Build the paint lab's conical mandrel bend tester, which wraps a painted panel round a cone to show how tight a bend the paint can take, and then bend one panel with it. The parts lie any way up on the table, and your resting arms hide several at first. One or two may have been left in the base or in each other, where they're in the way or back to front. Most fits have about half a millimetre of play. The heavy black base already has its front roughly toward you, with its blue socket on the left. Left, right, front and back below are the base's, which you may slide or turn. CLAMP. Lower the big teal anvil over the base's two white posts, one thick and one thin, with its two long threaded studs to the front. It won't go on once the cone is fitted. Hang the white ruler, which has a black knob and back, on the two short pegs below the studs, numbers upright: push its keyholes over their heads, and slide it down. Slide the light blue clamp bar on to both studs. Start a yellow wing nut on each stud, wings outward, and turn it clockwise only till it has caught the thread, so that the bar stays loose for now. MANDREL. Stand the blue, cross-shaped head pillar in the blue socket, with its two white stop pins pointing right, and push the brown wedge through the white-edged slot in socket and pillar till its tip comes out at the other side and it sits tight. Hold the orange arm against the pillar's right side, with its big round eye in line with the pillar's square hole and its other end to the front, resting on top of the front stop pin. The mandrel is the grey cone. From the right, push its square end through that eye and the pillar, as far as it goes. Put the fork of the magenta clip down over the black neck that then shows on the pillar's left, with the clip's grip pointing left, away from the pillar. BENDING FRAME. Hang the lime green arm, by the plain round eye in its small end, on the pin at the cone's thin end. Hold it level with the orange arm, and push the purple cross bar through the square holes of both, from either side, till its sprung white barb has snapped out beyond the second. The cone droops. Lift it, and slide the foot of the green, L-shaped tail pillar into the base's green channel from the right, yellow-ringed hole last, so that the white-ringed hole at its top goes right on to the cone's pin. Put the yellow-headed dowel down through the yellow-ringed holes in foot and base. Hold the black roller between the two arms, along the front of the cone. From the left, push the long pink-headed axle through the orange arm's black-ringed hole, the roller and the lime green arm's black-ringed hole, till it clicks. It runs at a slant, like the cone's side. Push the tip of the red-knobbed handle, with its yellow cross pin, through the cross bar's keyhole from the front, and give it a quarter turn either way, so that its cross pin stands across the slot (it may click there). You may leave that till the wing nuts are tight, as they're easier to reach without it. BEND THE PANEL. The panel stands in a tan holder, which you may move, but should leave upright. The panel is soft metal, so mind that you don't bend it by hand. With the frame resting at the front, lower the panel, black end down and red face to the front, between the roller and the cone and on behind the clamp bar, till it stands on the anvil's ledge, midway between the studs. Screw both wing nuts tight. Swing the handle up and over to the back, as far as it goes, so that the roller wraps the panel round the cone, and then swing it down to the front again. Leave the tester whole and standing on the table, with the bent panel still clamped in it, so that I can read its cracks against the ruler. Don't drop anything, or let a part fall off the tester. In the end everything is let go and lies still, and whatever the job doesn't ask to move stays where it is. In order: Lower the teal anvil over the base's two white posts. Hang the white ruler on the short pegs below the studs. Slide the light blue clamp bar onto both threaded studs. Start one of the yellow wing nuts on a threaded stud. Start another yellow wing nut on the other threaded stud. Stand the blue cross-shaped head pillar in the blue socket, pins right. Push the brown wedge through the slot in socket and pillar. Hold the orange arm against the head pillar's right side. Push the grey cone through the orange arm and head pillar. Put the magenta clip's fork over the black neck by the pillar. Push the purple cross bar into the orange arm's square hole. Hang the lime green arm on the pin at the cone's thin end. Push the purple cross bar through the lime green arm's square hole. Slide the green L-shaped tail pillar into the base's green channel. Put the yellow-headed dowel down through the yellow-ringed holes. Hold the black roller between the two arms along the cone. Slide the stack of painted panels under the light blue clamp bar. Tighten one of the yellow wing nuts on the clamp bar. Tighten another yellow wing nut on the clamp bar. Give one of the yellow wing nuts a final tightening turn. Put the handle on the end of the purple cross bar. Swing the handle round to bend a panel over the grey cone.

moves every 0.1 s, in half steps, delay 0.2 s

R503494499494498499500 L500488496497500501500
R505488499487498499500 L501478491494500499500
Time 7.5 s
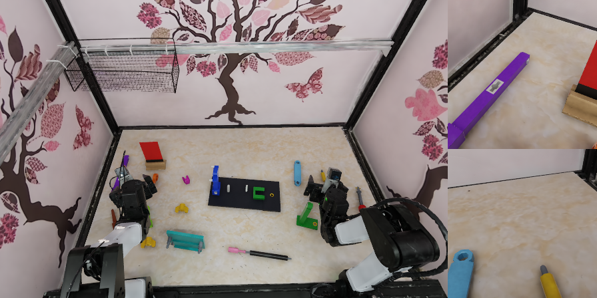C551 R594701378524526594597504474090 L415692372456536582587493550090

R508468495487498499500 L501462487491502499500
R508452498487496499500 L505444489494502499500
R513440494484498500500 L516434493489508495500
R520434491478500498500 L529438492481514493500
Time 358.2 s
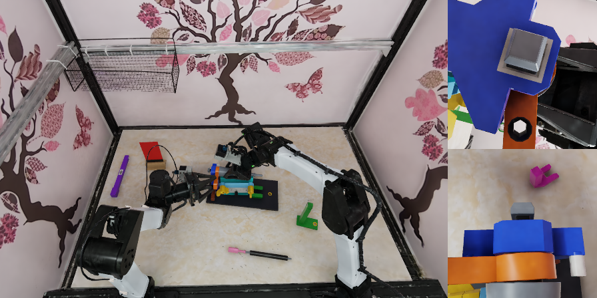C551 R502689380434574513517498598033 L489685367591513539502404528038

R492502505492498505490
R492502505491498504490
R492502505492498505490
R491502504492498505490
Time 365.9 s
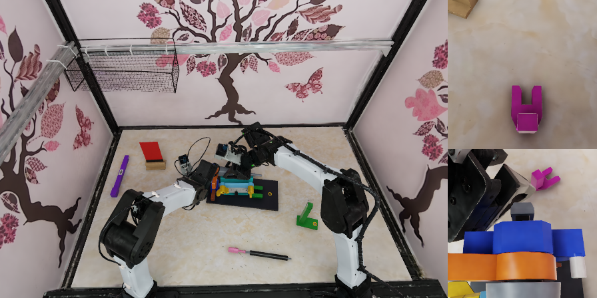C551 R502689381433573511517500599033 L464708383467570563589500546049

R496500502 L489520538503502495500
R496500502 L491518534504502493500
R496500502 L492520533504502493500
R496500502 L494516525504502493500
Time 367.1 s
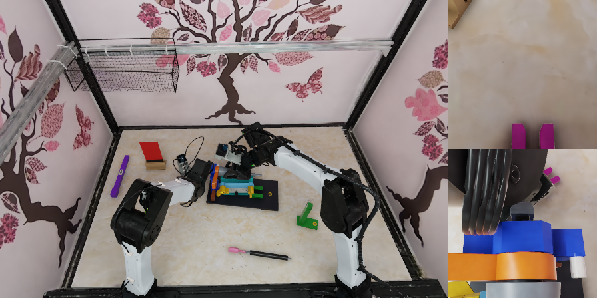C551 R502689381433573511517500599033 L459716390465570563588502547050

R496500502 L504508512
R496500502 L504500509501502494500
R496500502 L504498509503502495500
R496500502 L504498509503502495500
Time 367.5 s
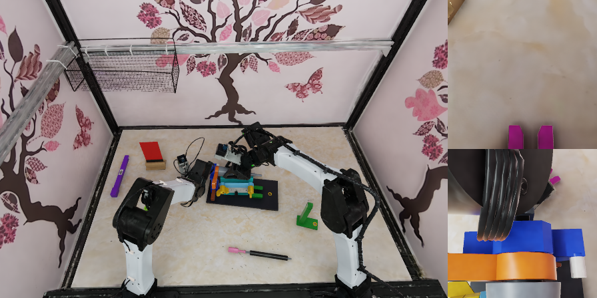C551 R502689381433573511517500599033 L459718391465570562588502547050

R496500502 L502500508501502494500
R496500502 L501500505
R496500502 L500502504
R496500502
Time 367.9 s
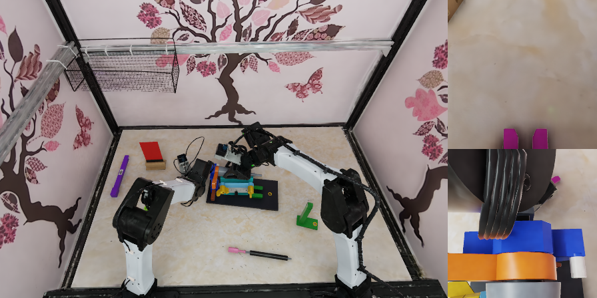C551 R502689381433573511517500599033 L460718392467570563589501546050

R496500502
R496500502
R496500502
R496500502
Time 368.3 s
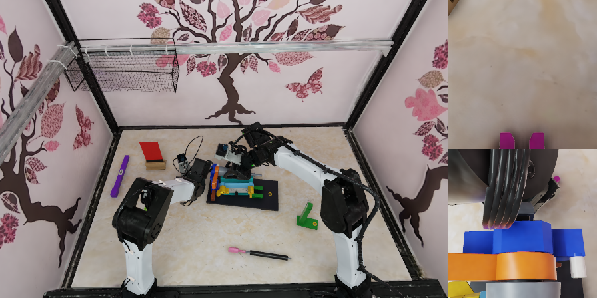C551 R502689381433573511517500599033 L460718392468570564589499546050

R496500502
R496500502 L498500499499500502460
R496500502 L499500497499500502460
R496500502 L499500497499500502469
R496500502 L499500497499500502487
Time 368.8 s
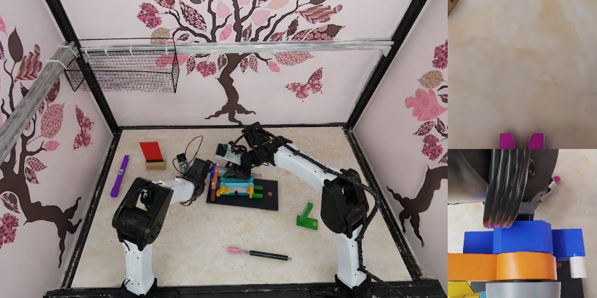C551 R502689381433573511517500599033 L460718392468570564589499546022

L499500497499500502488
R496500502 L499502497499500502488
R496500502
R496500502
R496500502
R496500502
R496500502
hold
R496500502
R496500502
R496500502
R496500502
R496500502
R496500502
R496500502
R496500502 L497480493497500501490
R496500502 L492458486495500501490
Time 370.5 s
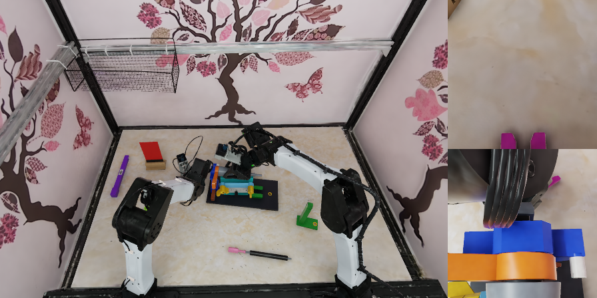C551 R502689381433573511517501599033 L460718392468570563589500546013

R496500502 L499448483486504489490
R496500502 L508438484480510476490
R496500502 L502432497476506462490
R496500502 L488434500474502454490
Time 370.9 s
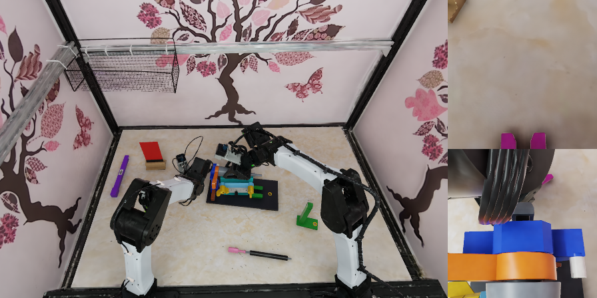C551 R502689381433573511517501599033 L459716390468574559589503545013

R496500502 L480436495472496450490
R496500502 L481436486471494447490
R496500502 L496430484473492444490
R496500502 L507422485474488442490
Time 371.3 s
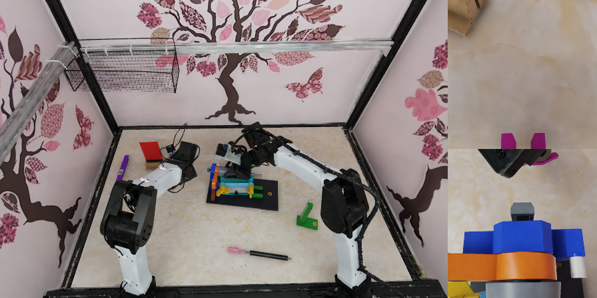C551 R502689381433573511517501599033 L454709392480585548588493548013

R496500502 L522424487474486442490
L529434487473482441490
R496500502 L536454482467480442490
R496500502 L539470479462478444490
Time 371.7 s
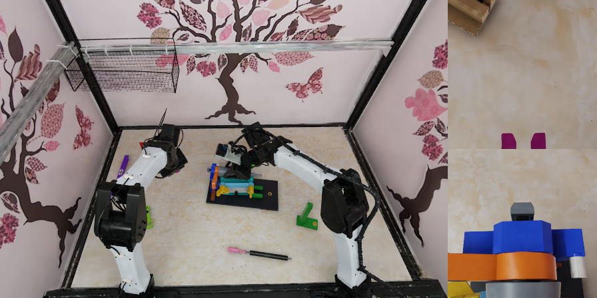C551 R502689381433573511517501599033 L451697394498592539581478555013

R496500502 L537468478462474444490
R496500502 L536458480465472446490
L532448478465470446490
R496500502 L533444476465472446490
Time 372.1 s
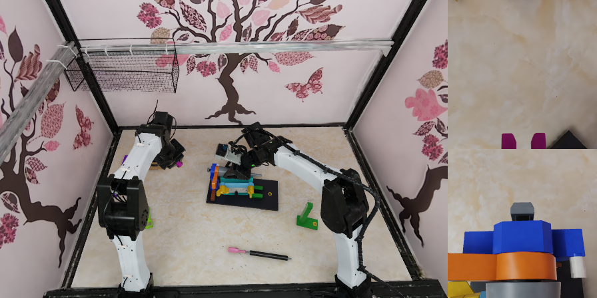C551 R502689381433573511517501599033 L453691395515595527568470567013

L534444474463472445490
R496500502 L535446470461474446490
R496500502 L536444468461474446490
R496500502 L536442468461472446490
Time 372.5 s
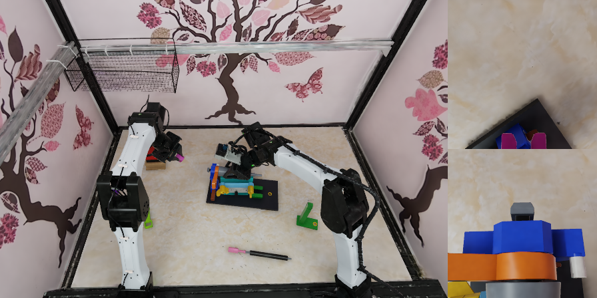C551 R502689381433573511517501599033 L455684395532593518552467579013

R496500502 L541446467460470447490
R496500502 L548450468460470447490
R496500502 L565466462455472451490
R496500502 L580480457450476451490
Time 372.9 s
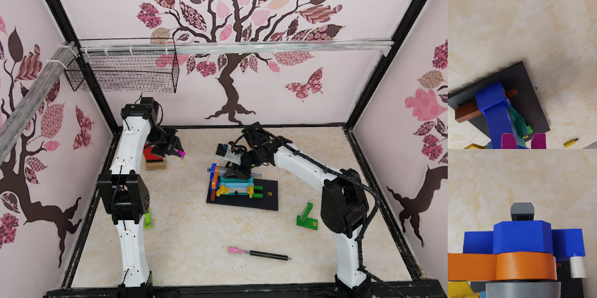C551 R502689381433573511517501599033 L458678394548587511535470589013

R496500502 L586476452453478455490
R496500502 L584468451457482460490
R496500502 L567468456466488468490
R496500502 L558466458471488471490
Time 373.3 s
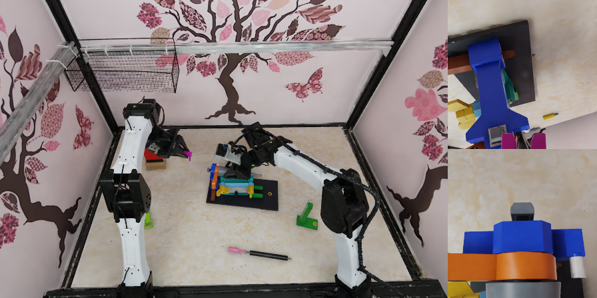C551 R502689381433573511517501599033 L465677390560580502520482596013

R496500502 L551472459470488472490
R496500502 L546474460473490474490
R496500502 L546468467481492477490
R496500502 L544466470486494480490
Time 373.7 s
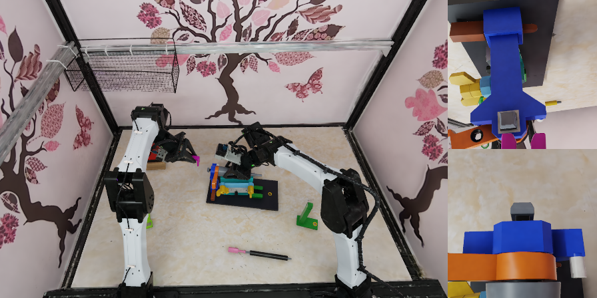C551 R502689381433573511517501599033 L471679386565575494515495599013

R496500502 L537462474490494482490
R496500502 L531462479493496481490
R496500502 L528466484496496484490
R496500502 L527470486496496484490
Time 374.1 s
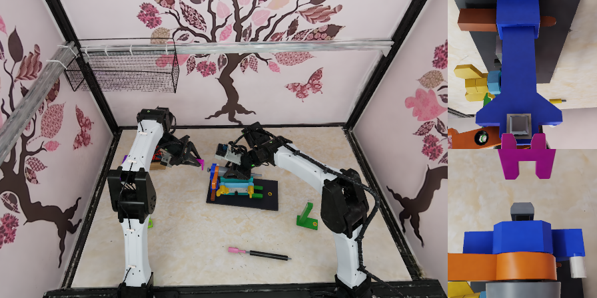C551 R502689381433573511517501599033 L475681384567573490514501599013

R496500502 L527474486496496484490
R496500502 L529474487498496485490
R496500502 L524468487498496485490
R496500502 L523462486498496485490
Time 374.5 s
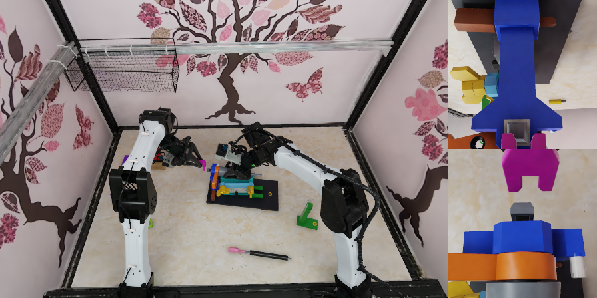C551 R502689381433573511517501599033 L476683384567573490513501599013

R496500502 L520456486498496485490
R496500502 L519456484498496485490
R496500502 L519456484498498485490
R496500502 L519456484498498485490
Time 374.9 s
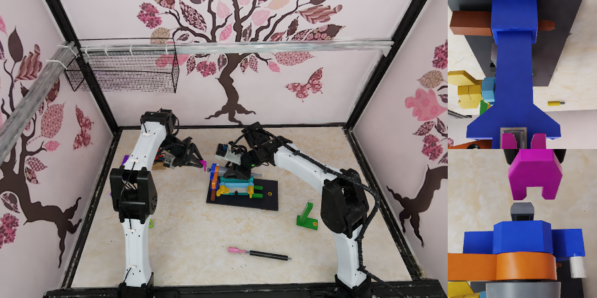C551 R502689381433573511517501599033 L477684384567573490513501599013

R496500502 L518460483498498485490
R496500502 L514470485497498489490
L509484489495498492490
R496500502 L503500495495500497490
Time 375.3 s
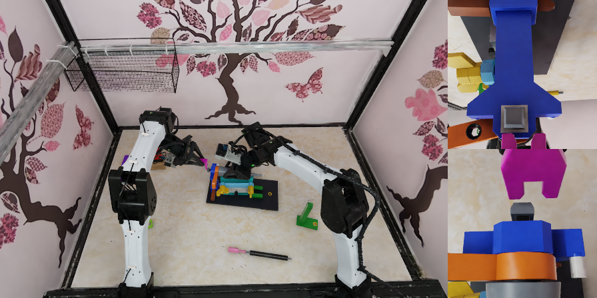C551 R502689381433573511517501599033 L478680383571570492512500599013

R496500502 L501508498
R496500502 L500510500
L499510502
R496500502 L498510503
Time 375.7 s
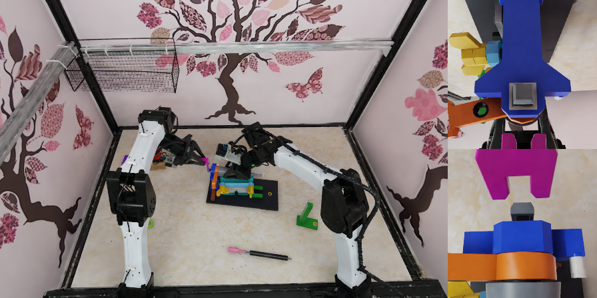C551 R502689381433573511517501599033 L479677382573568491512501599013

L498510503
R496500502 L498510503
R496500502 L498510503
R496500502 L498510503
R496500502 L498508503
R496500502 L499506502
R496500502
R496500502
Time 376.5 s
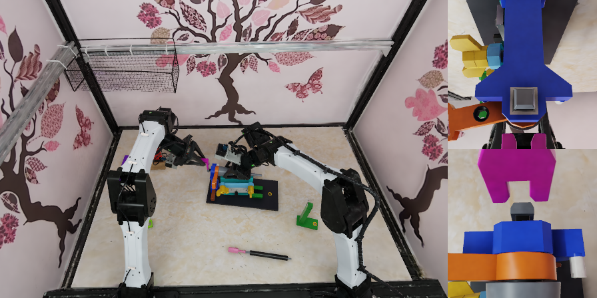C551 R502689381433573511517501599033 L479678382573568490512502599013

R496500502
R496500502 L502504501
R496500502 L502510501501500498490
R496500502 L504516500
R496500502 L504518500
R496500502 L504508500
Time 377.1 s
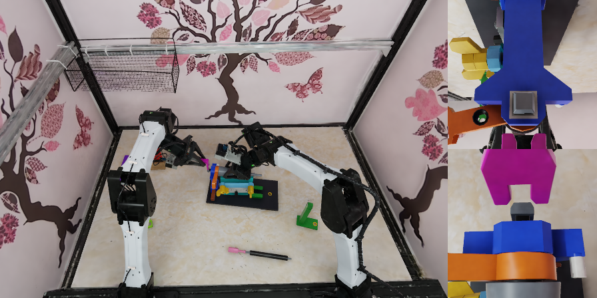C551 R502689381433573511517501599033 L479680382573568490512502599014

R496500502 L505498503
R496500502 L504494500
R496500502 L504494500
R496500502 L503494499
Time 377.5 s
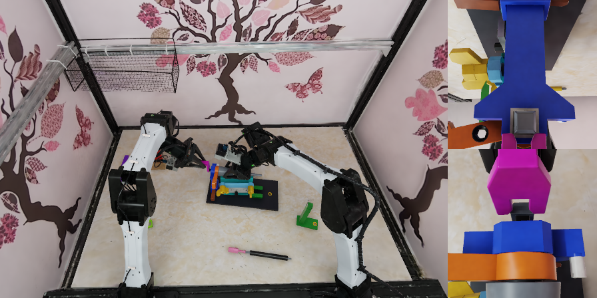C551 R502689381433573511517501599033 L480682382573568489512503599014

R496500502 L504494498
R496500502 L504492498
R496500502 L503492499
R496500502 L501492498
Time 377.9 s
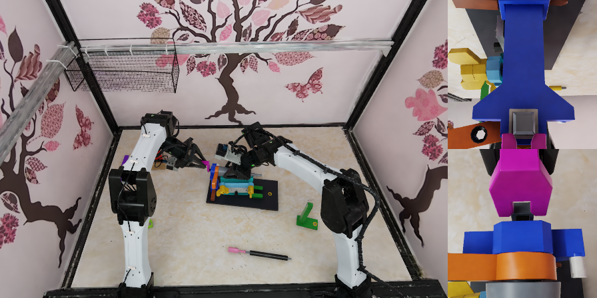C551 R502689381433573511517501599033 L480682382573567489512503599014

R496500502 L500492500
R496500502 L498492499
L498494499
L498494499
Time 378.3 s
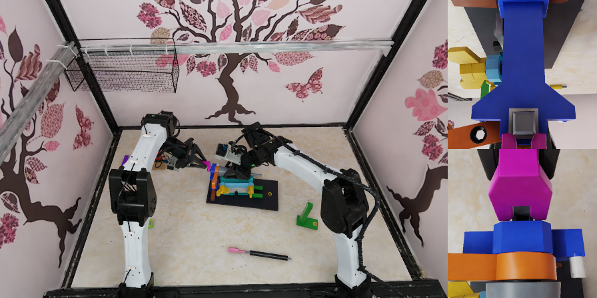C551 R502689381433573511517501599033 L480682382573567490512502599014

R496500502 L498496499
R496500502
R496500502
R496500502
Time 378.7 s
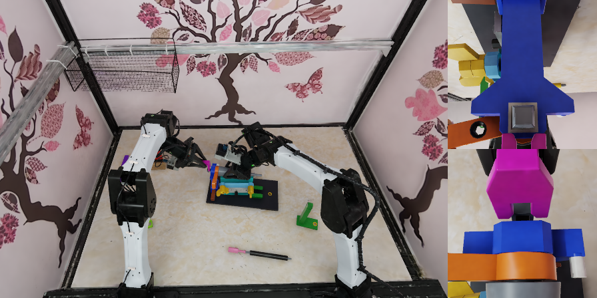C551 R502689381433573511517501599033 L480681382573567490512501599014

R496500502 L503502499
R496500502 L507502500500498500490
L507502500
R496500502 L505500499
R496500502 L503498502
R496500502
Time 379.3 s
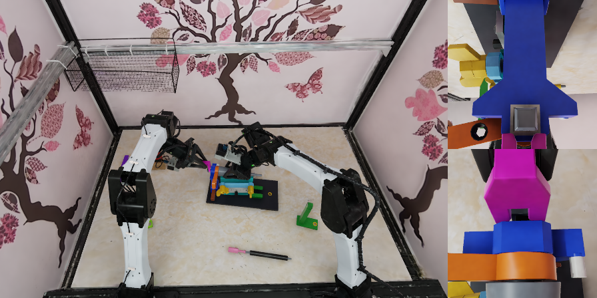C551 R502689381433573511517501599033 L481682382573567491511502599014

R496500502
R496500502
R496500502
R496500502
R496500502
R496500502
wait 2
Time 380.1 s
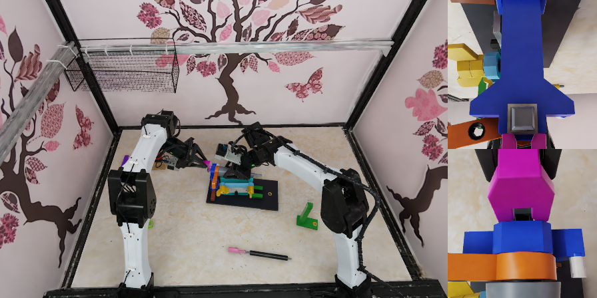C551 R502689381433573511517501599033 L481681382573567491511501599013

R496500502
R496500502 L502504501
L501510503
L501512503
L501514503502500501490
R496500502 L502512501
R496500502 L502512501
R496500502 L500510500
